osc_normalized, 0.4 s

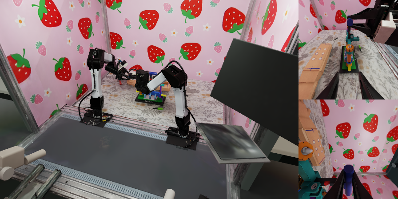R 300 36 241, 100 3 1, -1 0 100, 19. L 309 188 177, 0 -94 -33, -100 0 0, 44. Camera -871 -350 872, 78 25 -58, 30 -95 0

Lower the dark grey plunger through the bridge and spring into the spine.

[-0.018, 0.007, -0.015, 0.016, -0.017, 0.001, 1.00, 0.000, 0.000, 0.000, 0.000, 0.000, 0.000, 0.06]
